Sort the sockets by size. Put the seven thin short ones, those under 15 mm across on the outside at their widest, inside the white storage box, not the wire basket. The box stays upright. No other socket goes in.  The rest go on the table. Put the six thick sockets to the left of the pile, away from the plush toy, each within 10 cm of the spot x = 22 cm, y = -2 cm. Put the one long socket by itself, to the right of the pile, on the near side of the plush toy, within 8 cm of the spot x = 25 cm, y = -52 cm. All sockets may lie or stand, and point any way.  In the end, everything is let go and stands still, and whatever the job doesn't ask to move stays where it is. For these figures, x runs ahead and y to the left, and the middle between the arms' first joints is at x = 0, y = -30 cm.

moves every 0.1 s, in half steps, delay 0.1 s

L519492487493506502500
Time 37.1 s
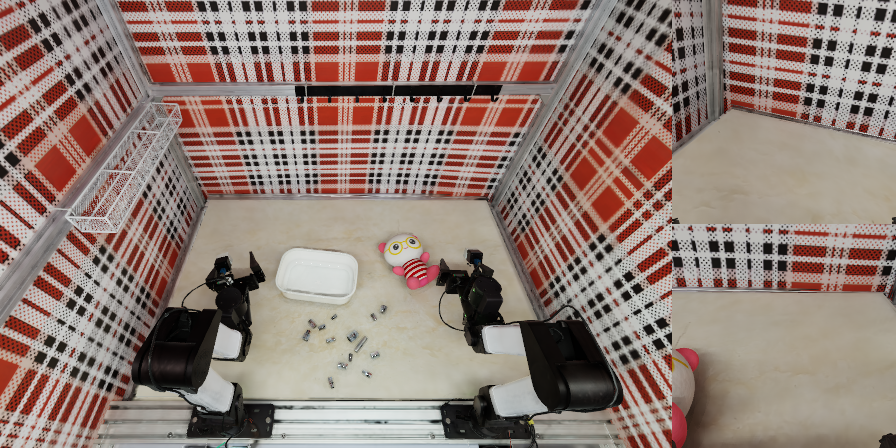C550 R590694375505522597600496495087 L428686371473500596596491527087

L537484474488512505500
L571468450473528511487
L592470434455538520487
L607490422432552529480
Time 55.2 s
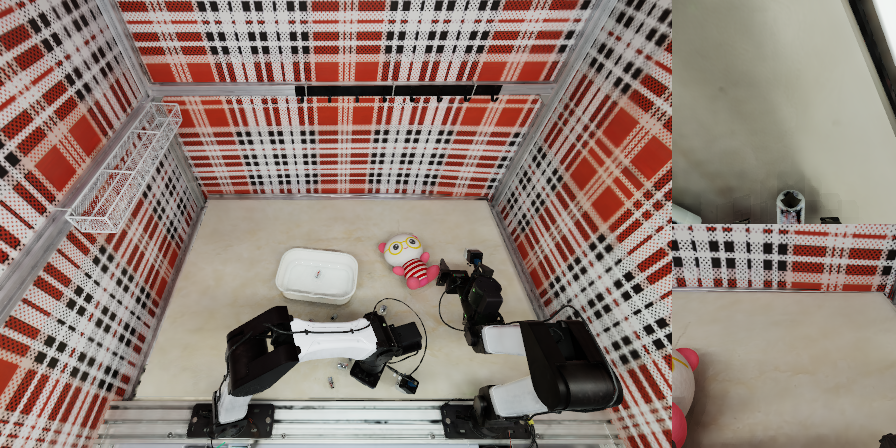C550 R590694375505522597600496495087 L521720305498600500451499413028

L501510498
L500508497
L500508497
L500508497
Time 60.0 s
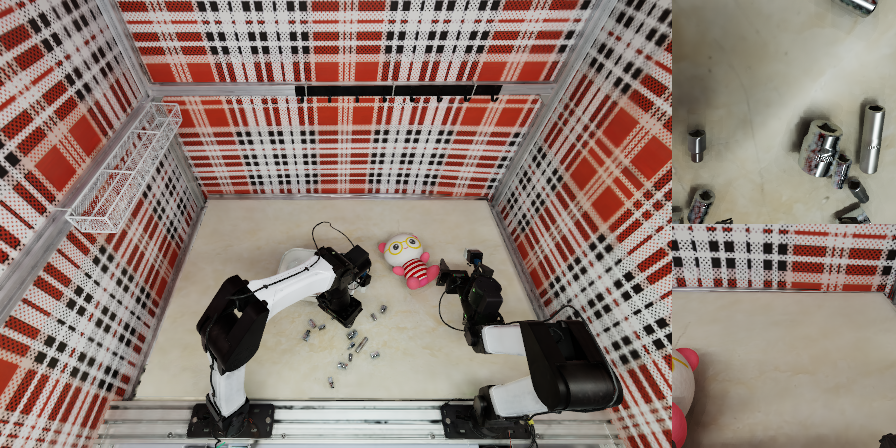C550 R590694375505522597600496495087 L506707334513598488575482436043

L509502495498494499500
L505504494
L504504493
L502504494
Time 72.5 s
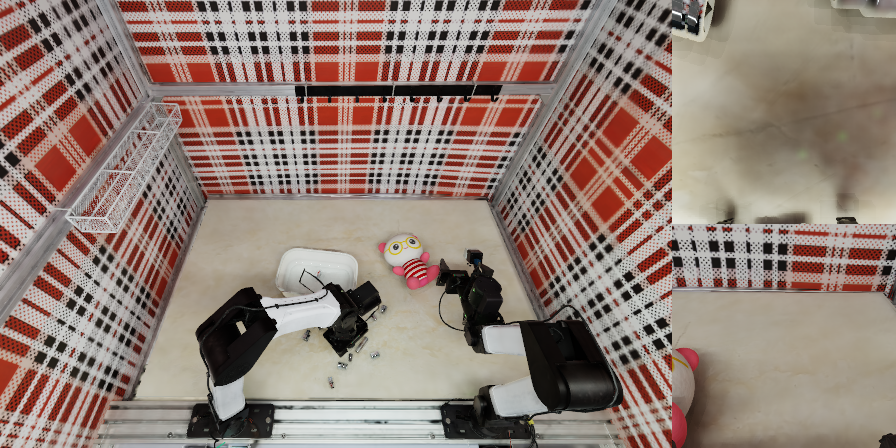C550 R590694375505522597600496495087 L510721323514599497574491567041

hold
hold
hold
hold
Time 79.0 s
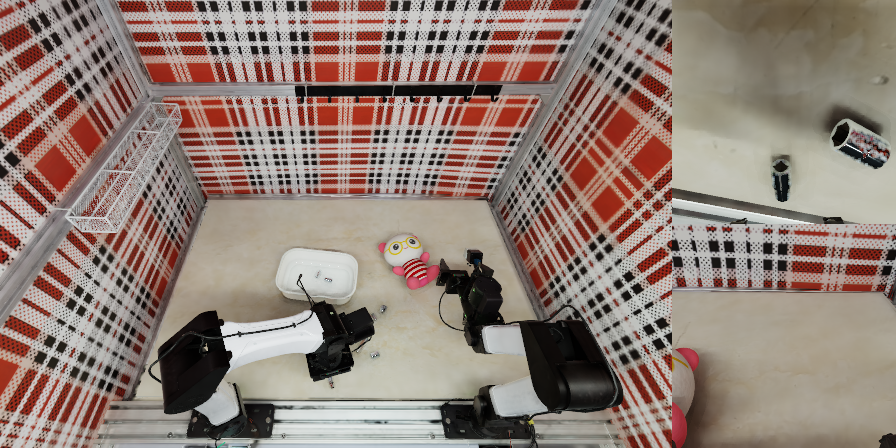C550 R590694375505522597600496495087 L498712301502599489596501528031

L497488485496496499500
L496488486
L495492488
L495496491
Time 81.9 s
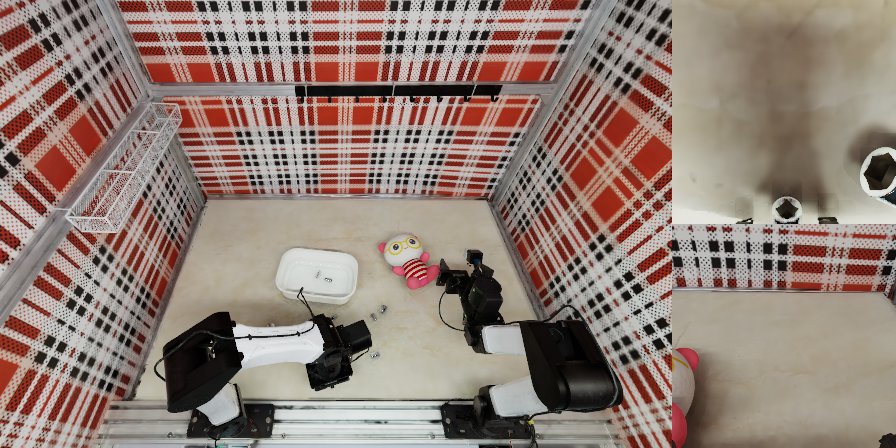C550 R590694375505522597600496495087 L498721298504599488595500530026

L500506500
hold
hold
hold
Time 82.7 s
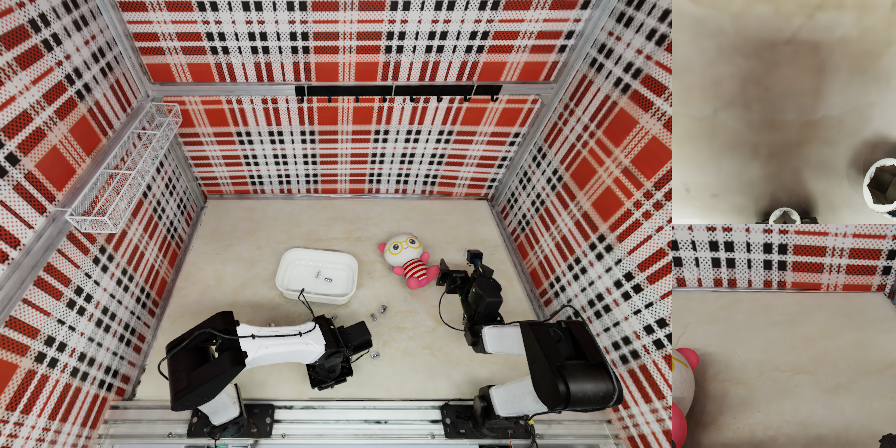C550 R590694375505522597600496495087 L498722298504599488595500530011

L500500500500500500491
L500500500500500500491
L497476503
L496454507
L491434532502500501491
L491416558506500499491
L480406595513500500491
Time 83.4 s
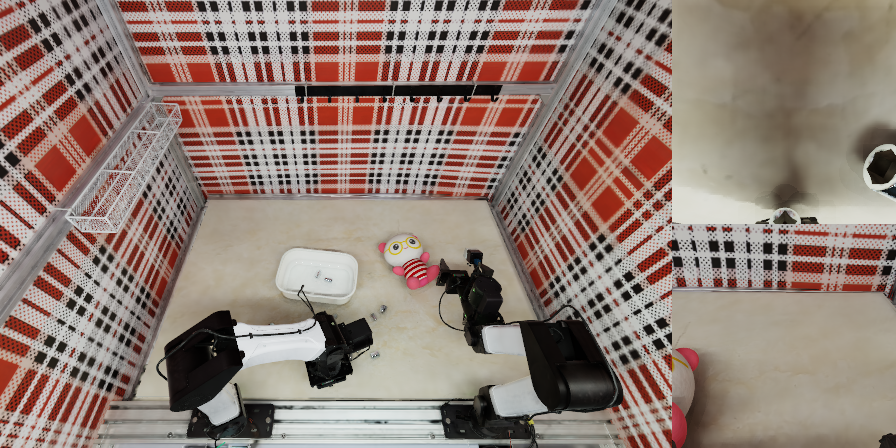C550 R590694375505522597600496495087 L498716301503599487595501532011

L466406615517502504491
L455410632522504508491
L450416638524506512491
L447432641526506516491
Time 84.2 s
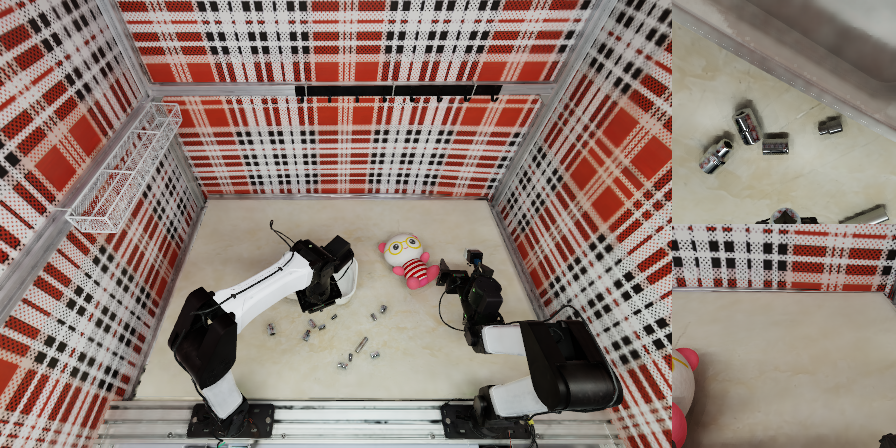C550 R590694375505522597600496495087 L488696345499600509592498539011

L449494658530504520491
L453526653530504517491
L459552648532504514491
L468572622529504512491
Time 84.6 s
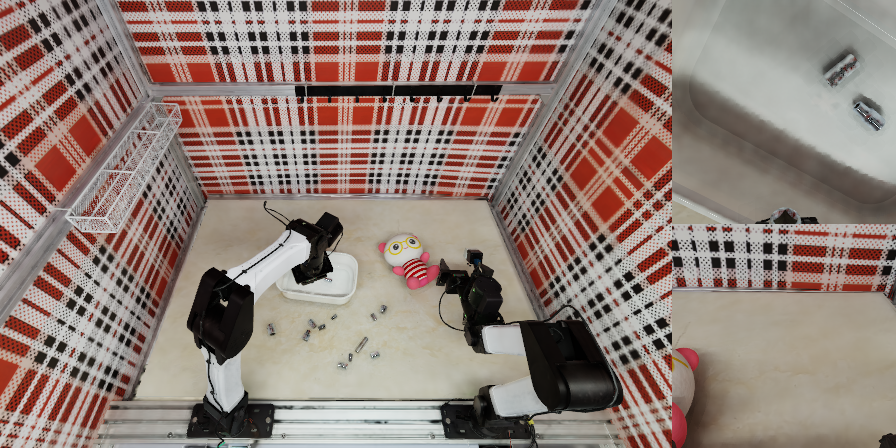C550 R590694375505522597600496495087 L481702366491598517592502540011

L478586601529504509491
L485576574525504508491
L490560559522504505491
L493524552519502503491
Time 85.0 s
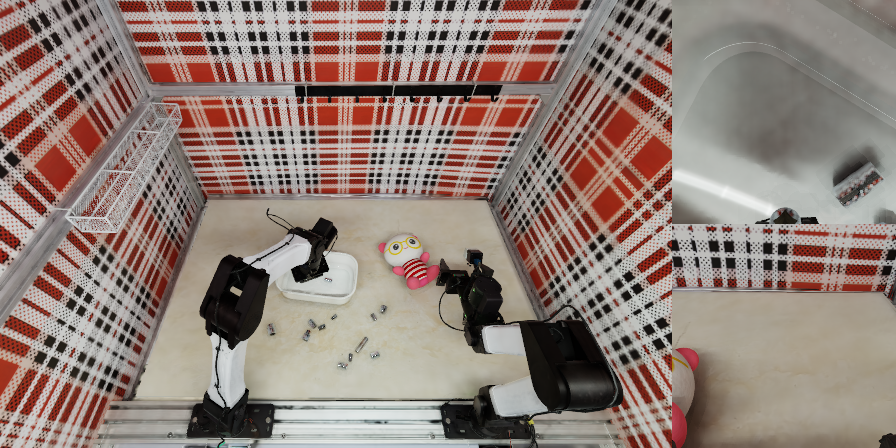C550 R590694375505522597600496495087 L478717374487597523592503539011

L494502545517502501491
L492492535513502503491
L491490526510502503491
L490492521509500505491
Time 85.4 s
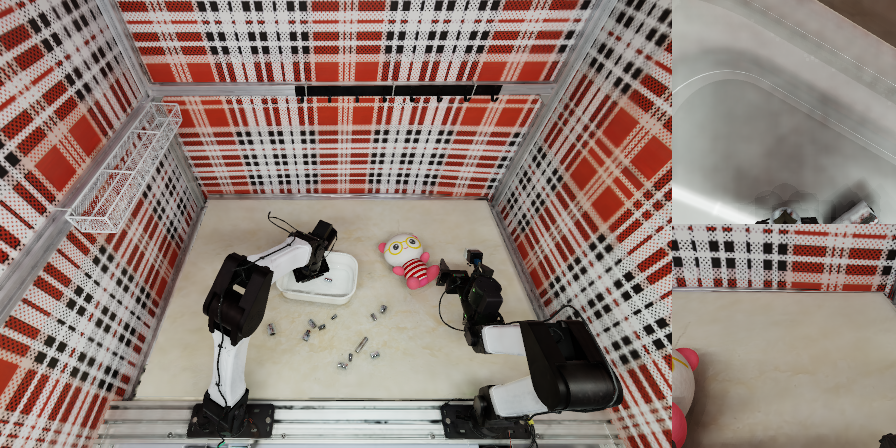C550 R590694375505522597600496495087 L478719377489596526592500539011

L489492519509500505491
L490494518506500505491
L493496512
L496496507
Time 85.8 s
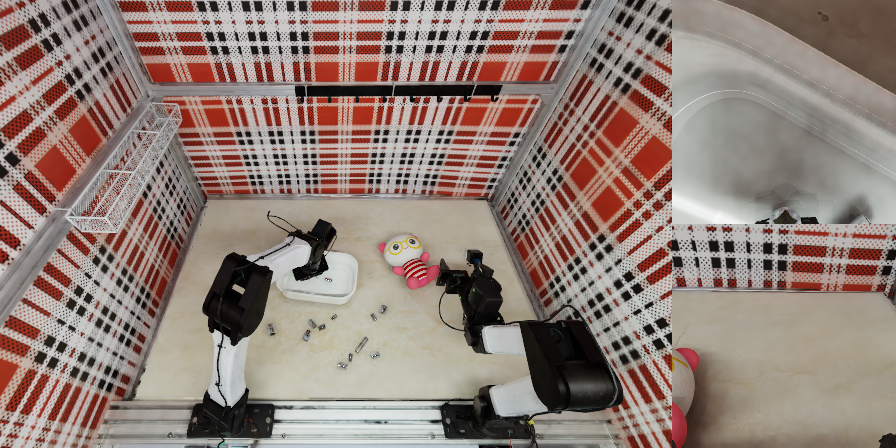C550 R590694375505522597600496495087 L477718378486595529592501539011

L502496507
L503496505
L505496504
L503496503
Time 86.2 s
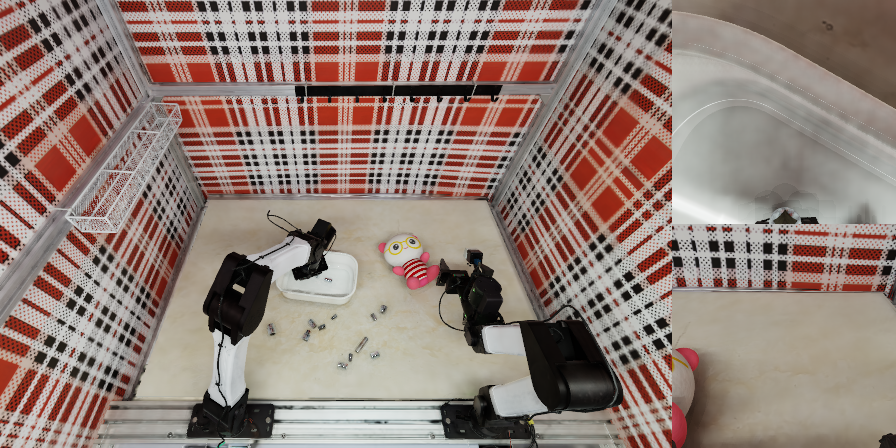C550 R590694375505522597600496495087 L477718379486595529592502539011

L503498500
hold
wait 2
L501500498500500500515
L501500498500500500515
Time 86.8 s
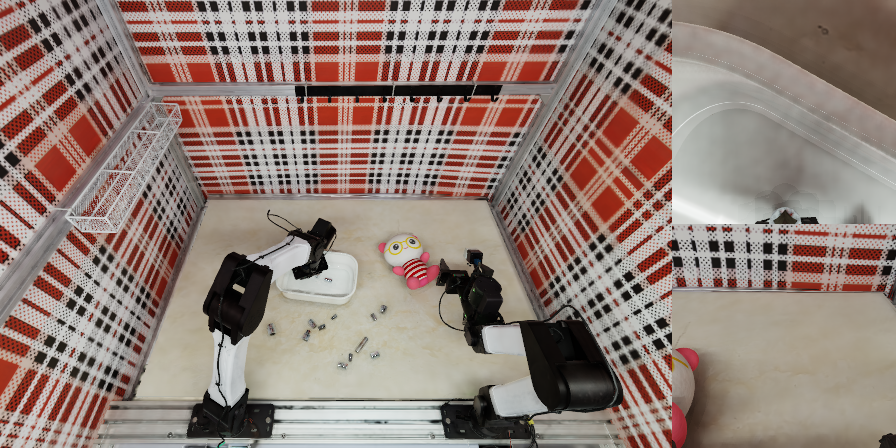C550 R590694375505522597600496495087 L477718379486594530592501539012

L501500498500500500512
hold
hold
hold
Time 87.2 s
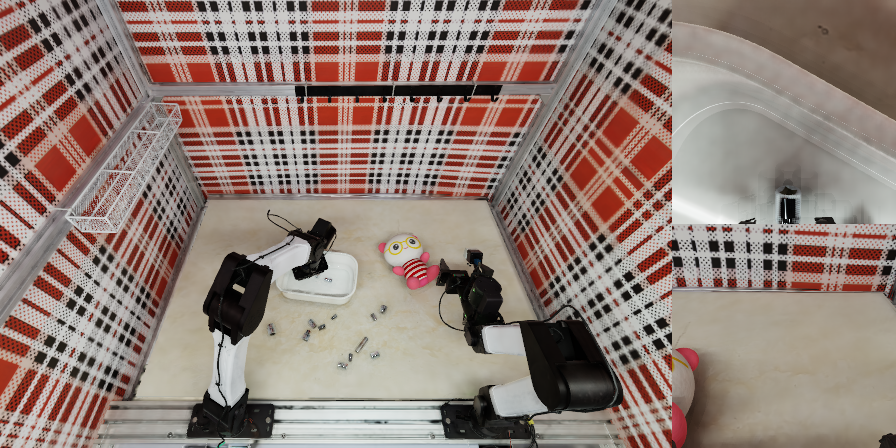C550 R590694375505522597600496495087 L477718379486594530592501539024

L505474491
L507448482
L520410457497508497500
L534376432494514495500
L552374395489524491500
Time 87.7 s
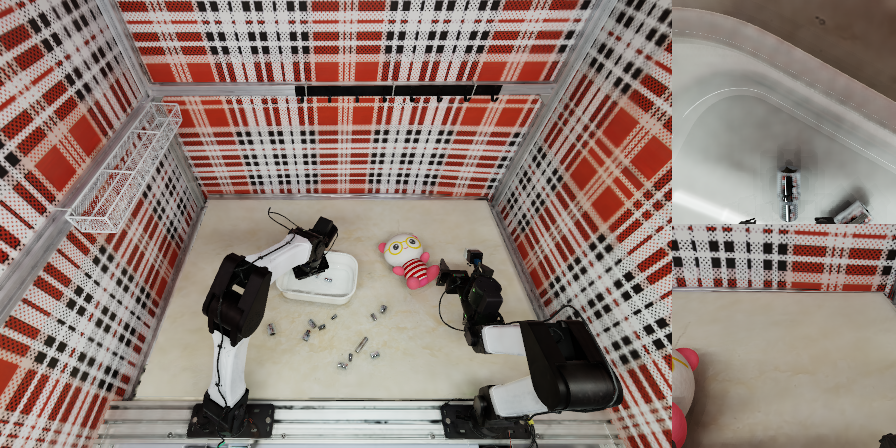C550 R590694375505522597600496495087 L479711376486595528593503536024

L564392368483530489500
L565436341474534491500
L567470329467538493500
L564498324464538496500
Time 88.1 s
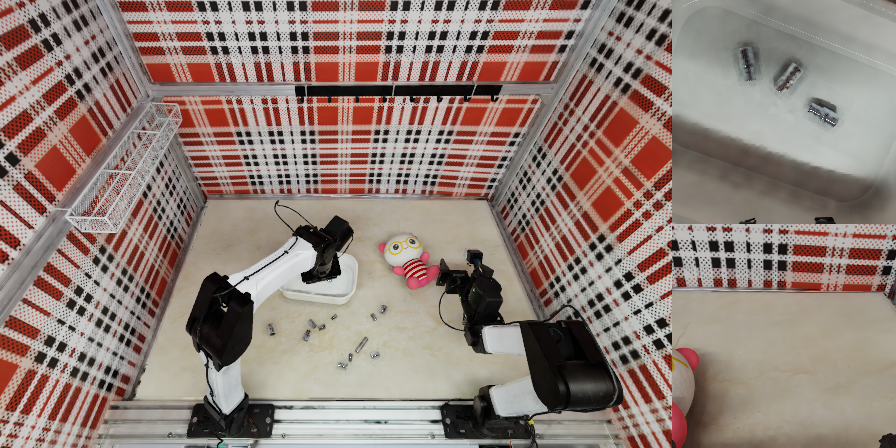C550 R590694375505522597600496495087 L492696357496597525599500517024

L560512323463538498500
L560522329464536499500
L559528333467532499500
L552542351471526497500
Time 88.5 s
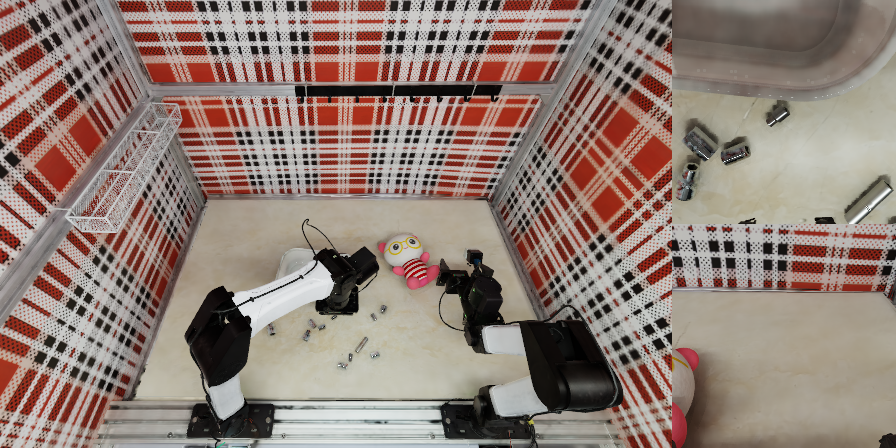C550 R590694375505522597600496495087 L504700332498599511600503493024

L542552368476518498500
L528554411481510497500
L519552446485504496500
L509538474490498497500
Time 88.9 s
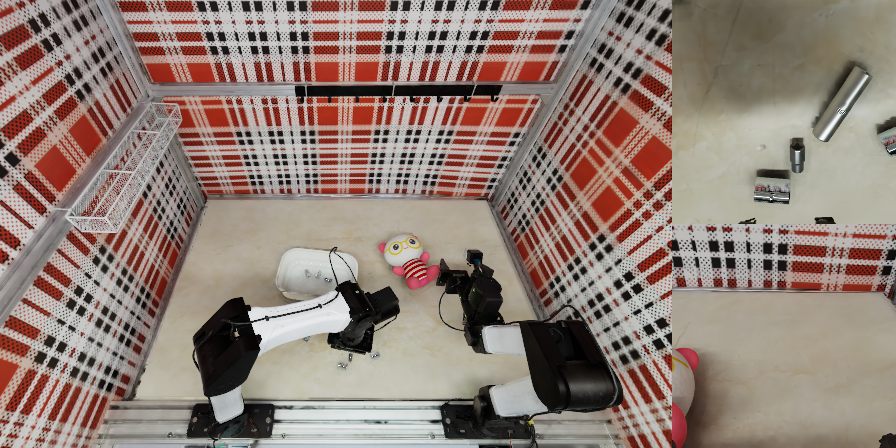C550 R590694375505522597600496495087 L510707315499600503598502481024

L503526481491496498500
L502514486493496499500
L496510486493496499500
L494510485492496501500
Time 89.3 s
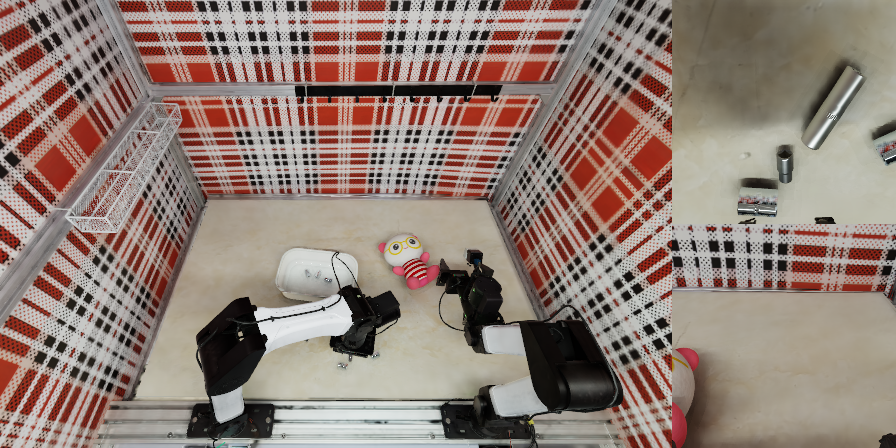C550 R590694375505522597600496495087 L511709315500600503598501482024

L493510484492498501500
L493508486493498502500
L495506491
L498502496
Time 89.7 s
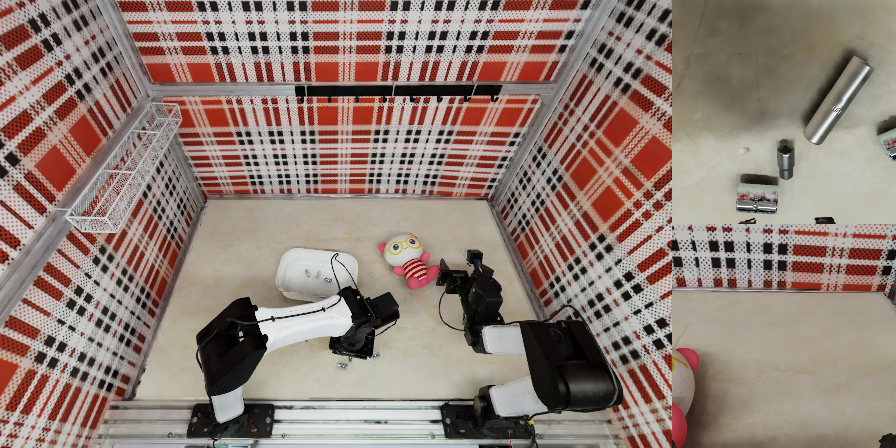C550 R590694375505522597600496495087 L510710314500600500598500483024

L497502497
L496502499
L496502499
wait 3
L499518502500500500506
L499534504500500500506
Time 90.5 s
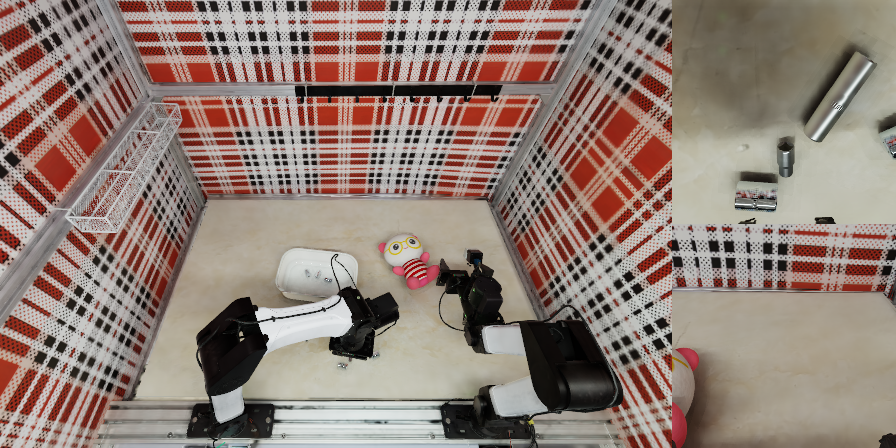C550 R590694375505522597600496495087 L510711313499600499599501483026

L502542507
L511528509
L515520510502502494500
L515516510504502493500
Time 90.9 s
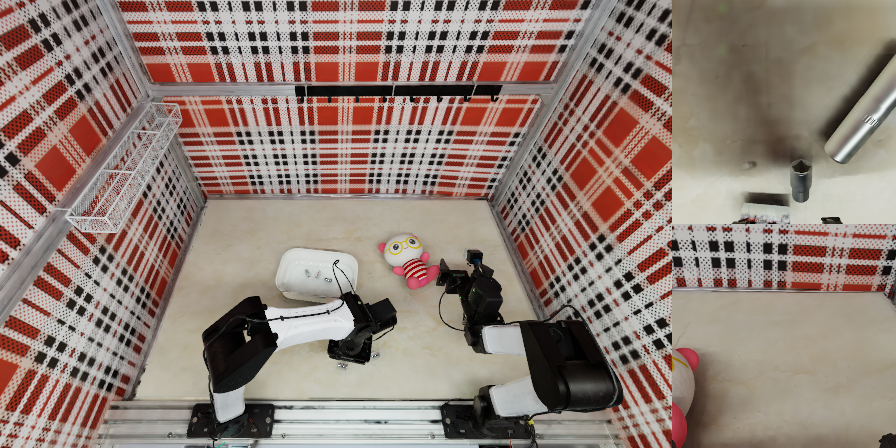C550 R590694375505522597600496495087 L509716313497600498598503483029

L511520509502502494500
L509522508
L511518509
L511512509
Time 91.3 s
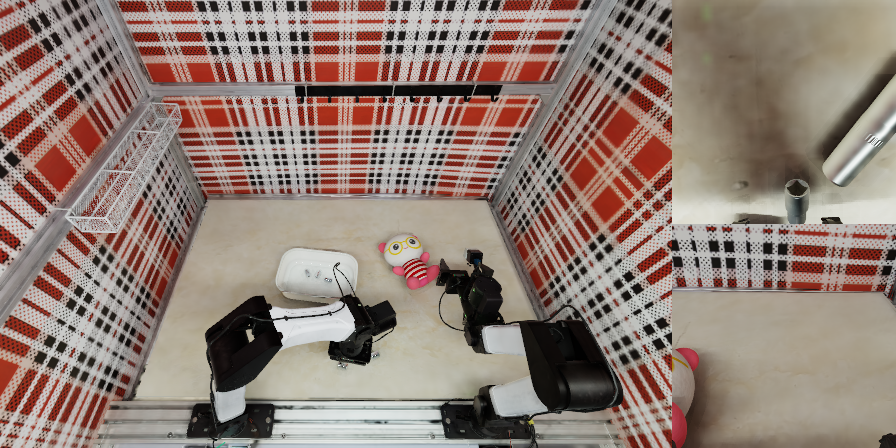C550 R590694375505522597600496495087 L509720313497600498598503483029

L509512508
L509512508
L508510506
L509506508
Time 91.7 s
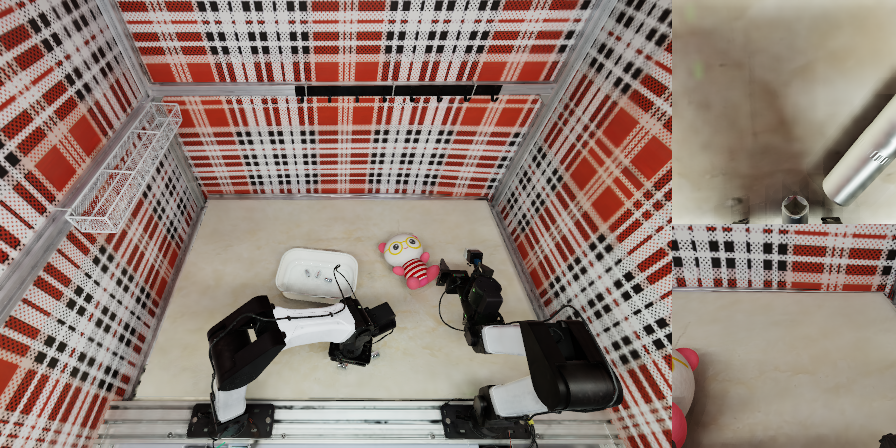C550 R590694375505522597600496495087 L509722313497600498598502483029

L509502508
L508500506
L506500508
L505500507
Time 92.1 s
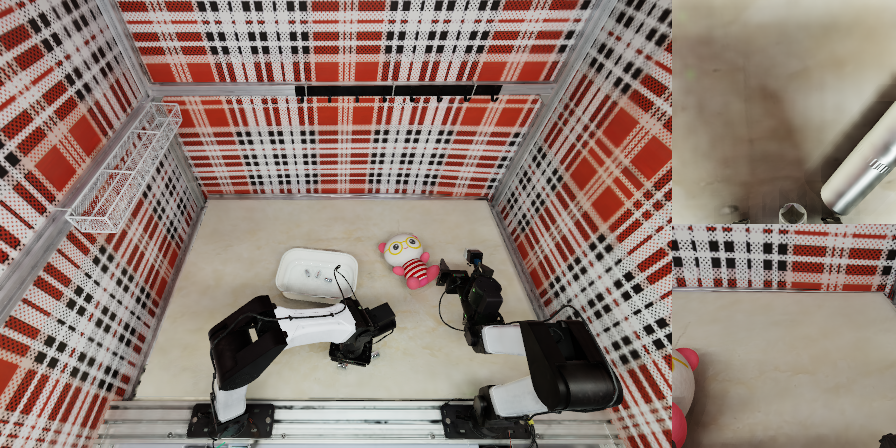C550 R590694375505522597600496495087 L510722313498600498599502483029

L505500507
L503500505
hold
hold
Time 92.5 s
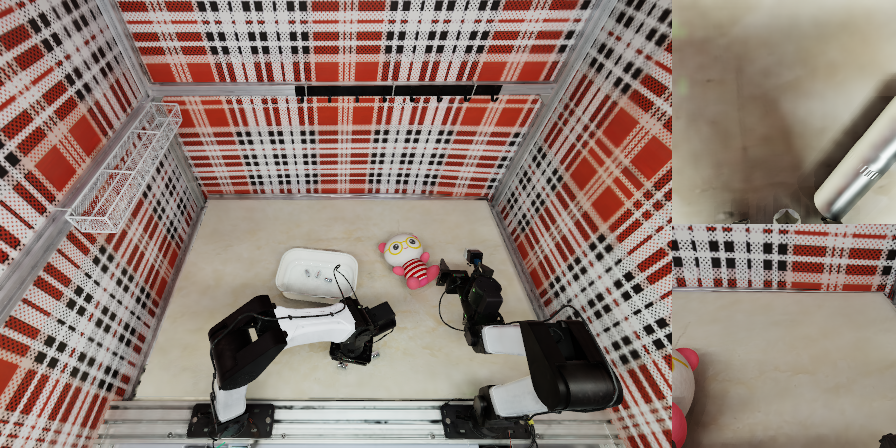C550 R590694375505522597600496495087 L510722314499600499598500482029

hold
hold
L500500500500500500471
L500500500500500500471
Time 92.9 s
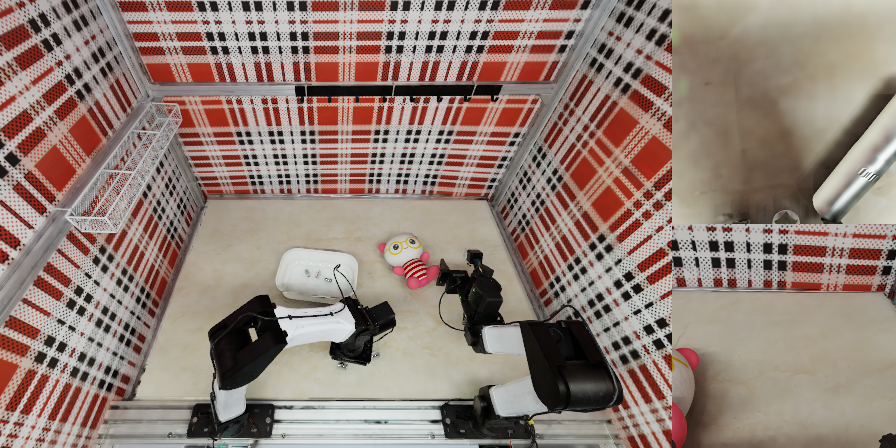C550 R590694375505522597600496495087 L510722314499600499598500482012

L500500500500500500489
L500498500500500500492
L500500500500500500492
L500500500500500500492
L499474502
L499448502
L486420530503498500492
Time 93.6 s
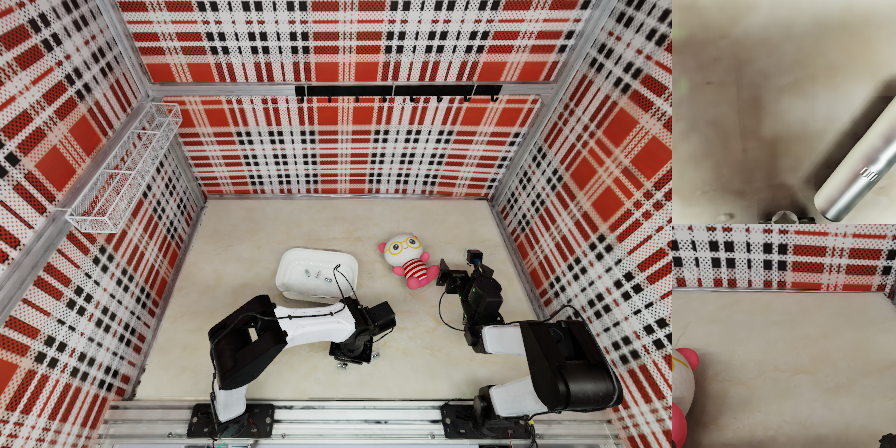C550 R590694375505522597600496495087 L509721314498600498598502482009

L477398559508496496492
L456384596512494495492
L442380616515496497492
L433390629518498500492
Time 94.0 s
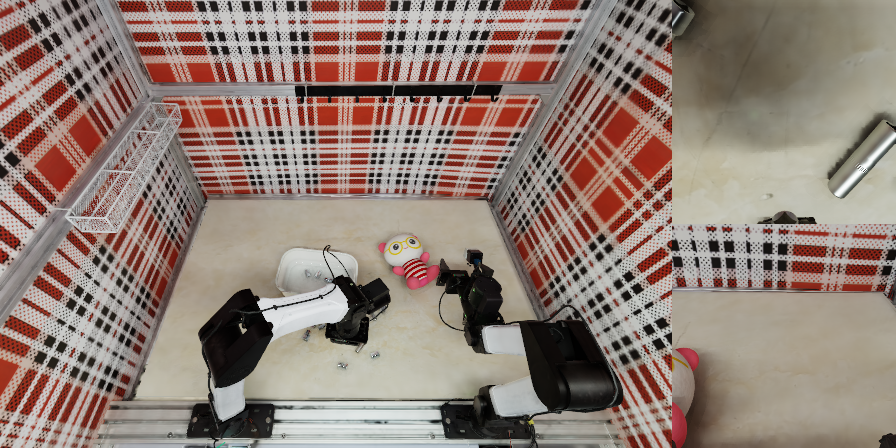C550 R590694375505522597600496495087 L506708327501600501599499488009

L428402633522500502492
L425428636523500504492
L426450641523500504492
L434504638522500505492
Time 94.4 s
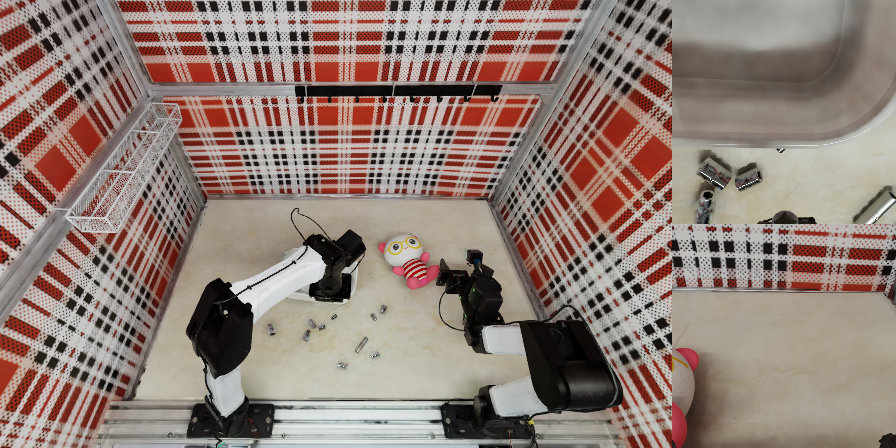C550 R590694375505522597600496495087 L495696351504599511600497494009

L444546636520500507492
L466588610519502505492
L485606589522504502492
L501596561520504501492
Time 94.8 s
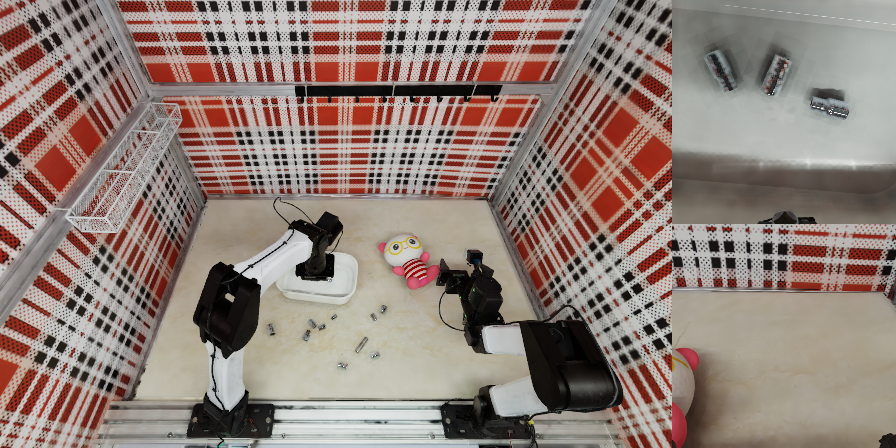C550 R590694375505522597600496495087 L486709367500599515600500497009

L509574549520504498492
L512532544518502497492
L510506537518500497492
L507492529514500499492
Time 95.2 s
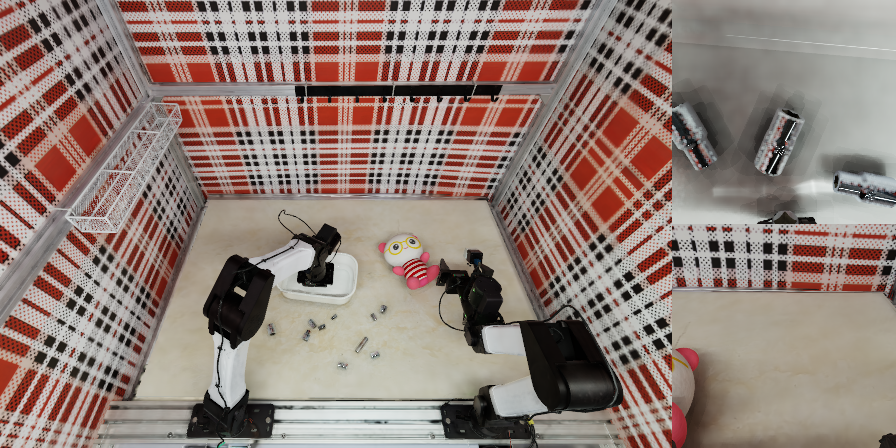C550 R590694375505522597600496495087 L486720370501598518600500495009

L502492520510500501492
L498494514509500502492
L498494514509498502492
L498494512506498502492
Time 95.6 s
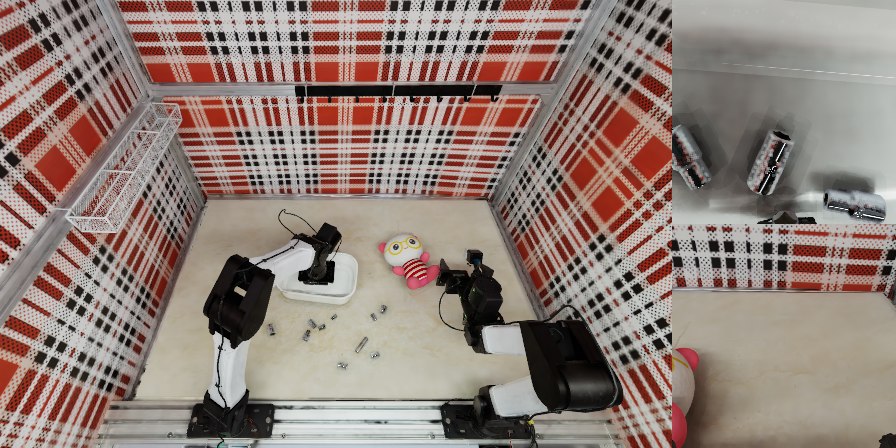C550 R590694375505522597600496495087 L487719372501598521600500495009

L498496506
L499496502
hold
hold
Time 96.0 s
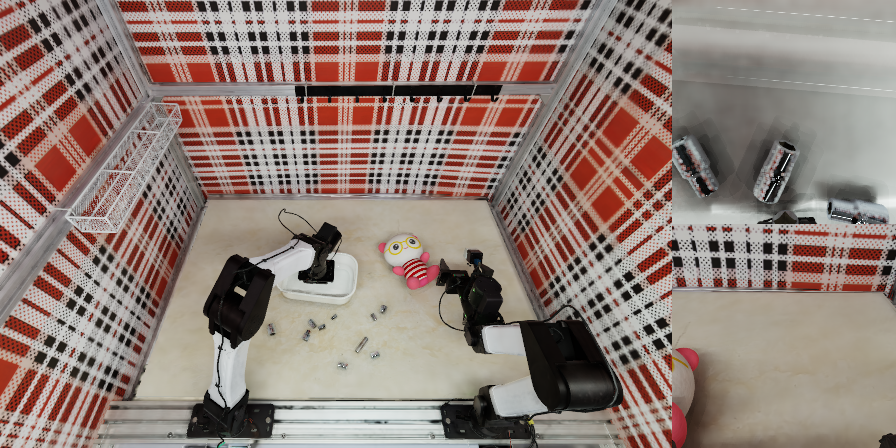C550 R590694375505522597600496495087 L486719372500598522600501495009

L503496500
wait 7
L502498501501500498515
L502498501501500498515
L502498501501500498512
hold
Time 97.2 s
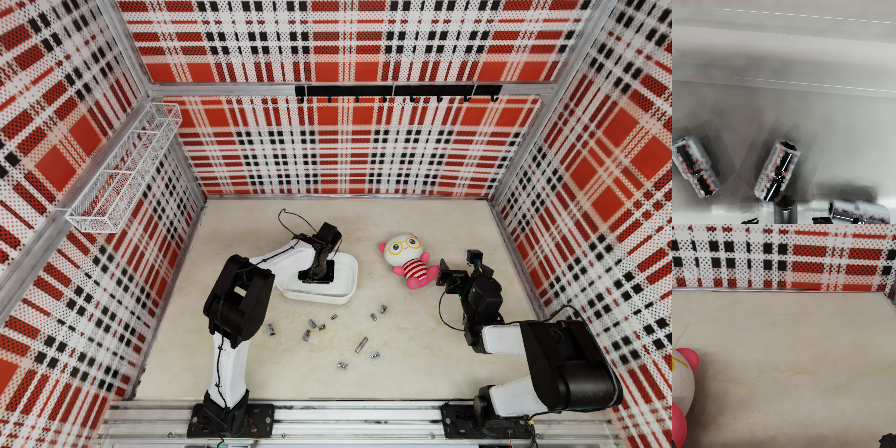C550 R590694375505522597600496495087 L486719372500598522600501495022

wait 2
L502472494
L500448487
L510404469497516500500
L519366456496532499500
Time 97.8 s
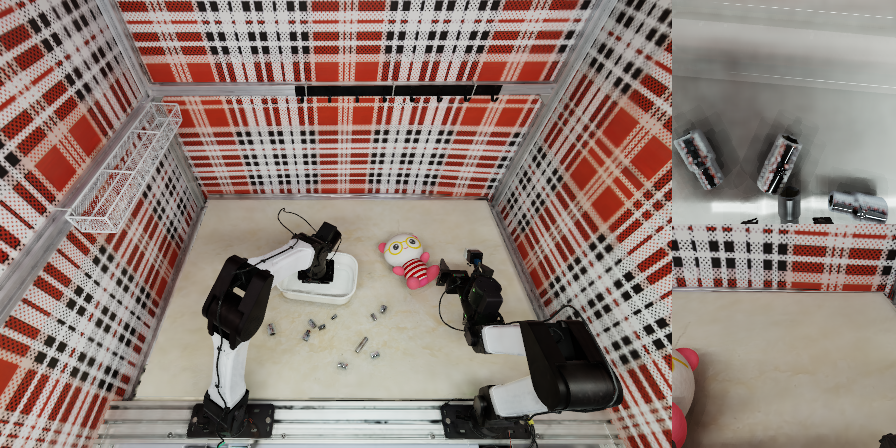C550 R590694375505522597600496495087 L486715371500598522600501495022

L547372422490554499506
L565400385485570503505
L578456354475584511506
L583494345473590514500
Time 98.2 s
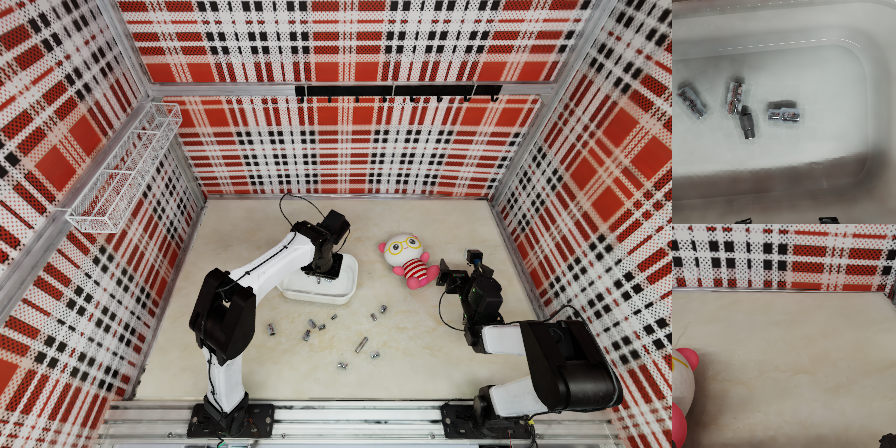C550 R590694375505522597600496495087 L496696360506598521594501467028

L585516352474594515505
L581526359477594515500
L580540364479590516500
L580556366480588517500
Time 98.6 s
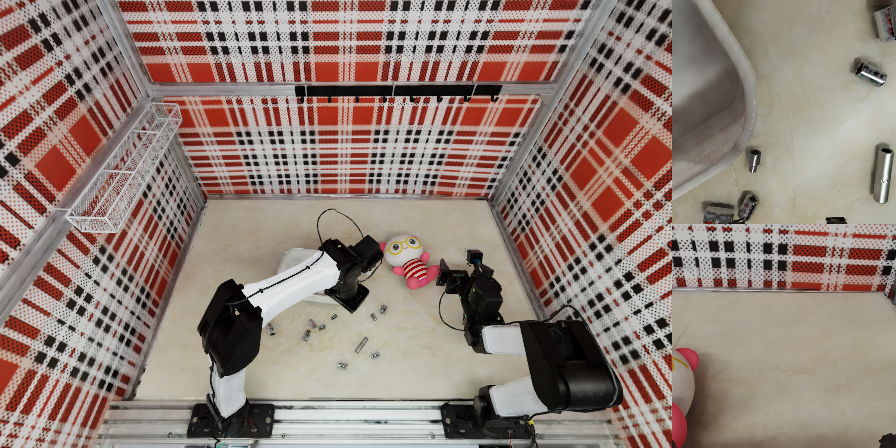C550 R590694375505522597600496495087 L512698337506599509569502427033

L573566381482574519500
L567564395486562517500
L551548423491544511500
L539536444492530506500
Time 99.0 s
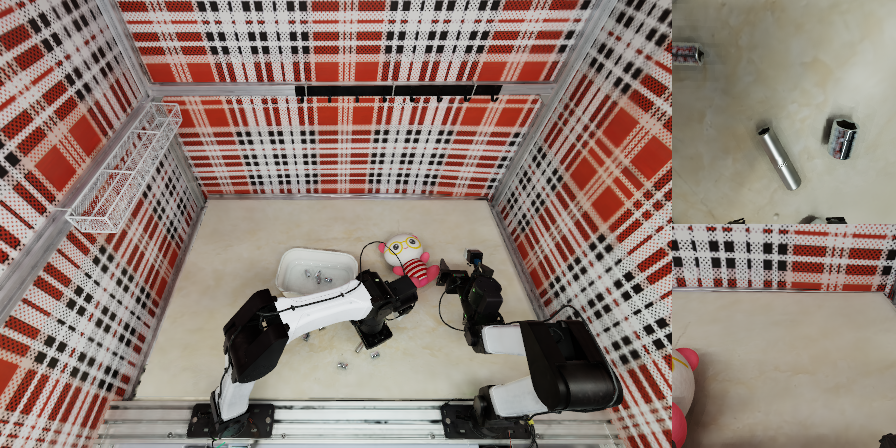C550 R590694375505522597600496495087 L523707319499600502540502408033

L523522472495516503500
L513516490496508502500
L505512497496506502500
L504512495496506502500
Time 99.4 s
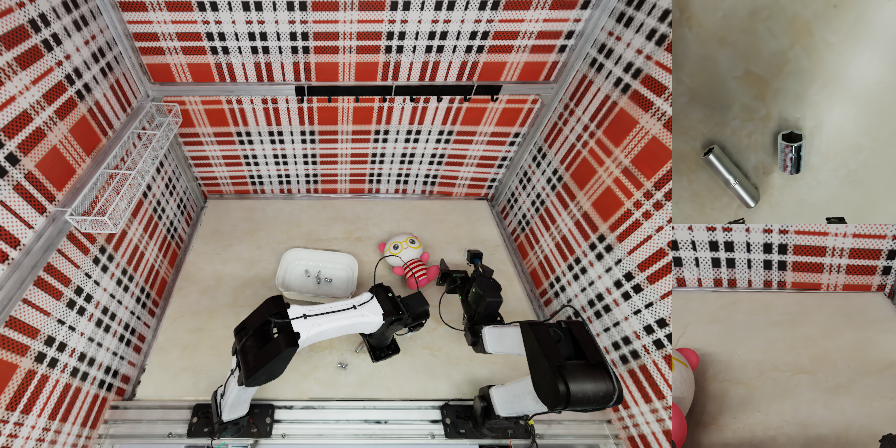C550 R590694375505522597600496495087 L525708316499600502535502406033

L504512495495506503500
L504510495495504503500
L501510496495504503500
L497506495496502502500
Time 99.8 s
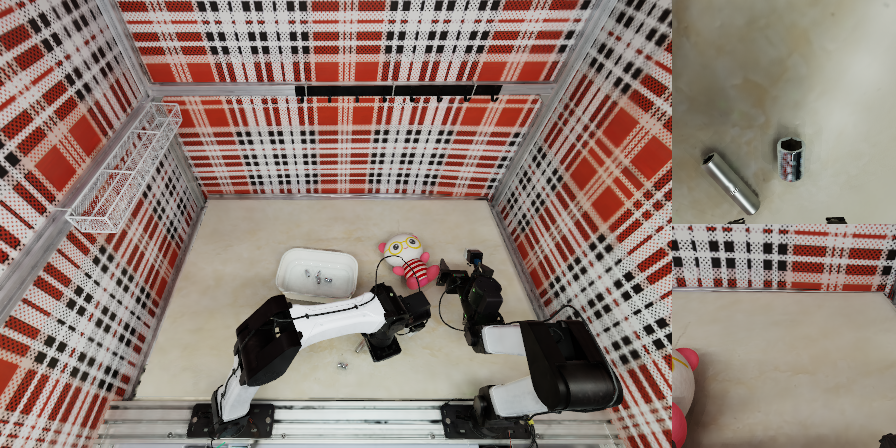C550 R590694375505522597600496495087 L526709316499600501533502406033

L497502495
L495502496
L495502496
L496502499
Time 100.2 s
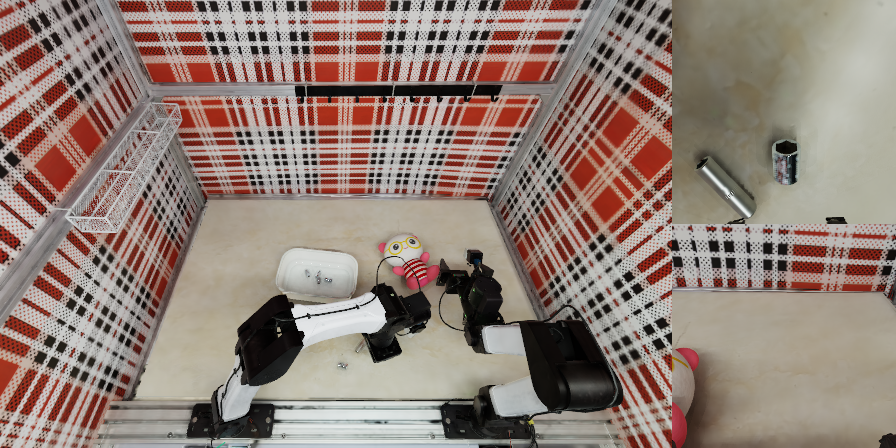C550 R590694375505522597600496495087 L526710316499600500532500405033

L496502499
L496502499
hold
hold
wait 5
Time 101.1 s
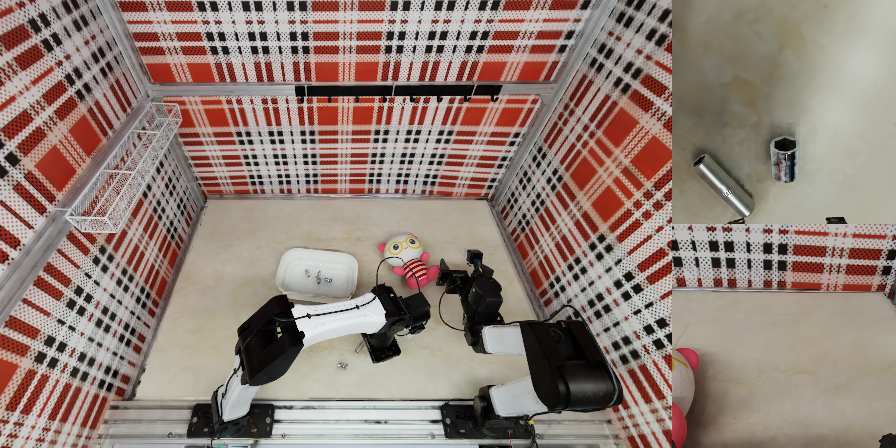C550 R590694375505522597600496495087 L526710315498600500532500405033

hold
L503518503
L505532504
L509542505
L512534507
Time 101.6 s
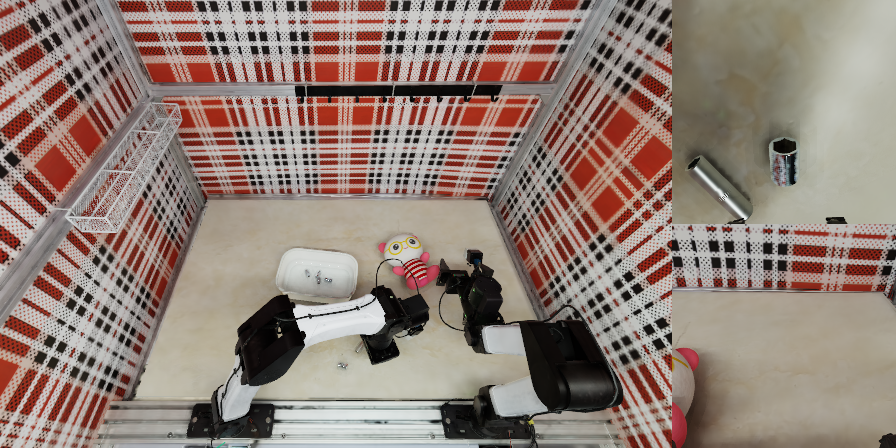C550 R590694375505522597600496495087 L525713315497600499532500405033

L512532507
L510530506
L509530505
L509530505
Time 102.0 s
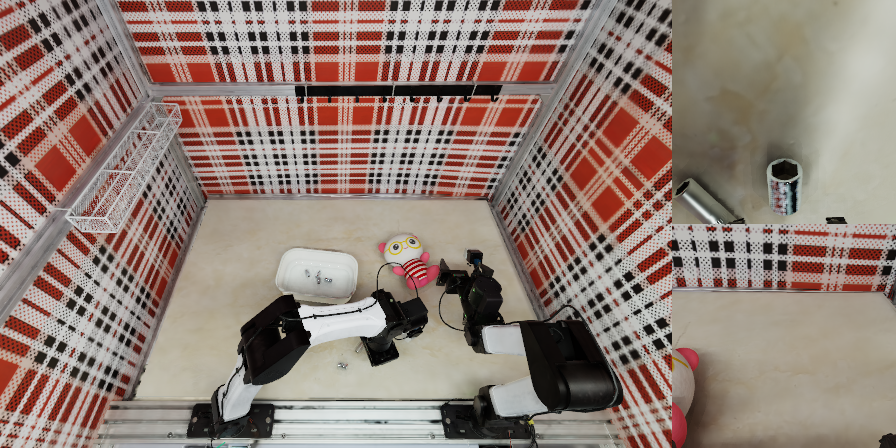C550 R590694375505522597600496495087 L526717315498600499532500405033

L508528506
L509522505
L506522505
L506524505
